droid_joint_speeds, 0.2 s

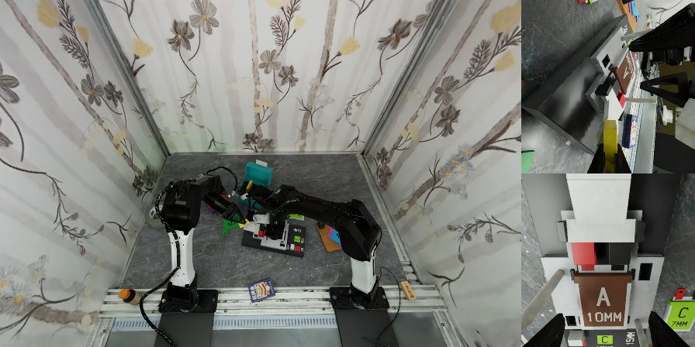R joints 50 113 89 -64 0 -28, 243 -14 85, 1 2 -100, 98 -21 0, 76. L joints -8 125 82 -79 58 51, 280 121 83, -42 -78 -46, -42 -28 86, 10. Camera -130 52 908, 63 -1 -78, -2 -100 0

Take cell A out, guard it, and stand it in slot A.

[0.00, 0.01, -0.07, 0.08, 0.00, 0.00, 0.20, 0.00, 0.02, 0.00, 0.03, 0.00, 0.01, 0.97]
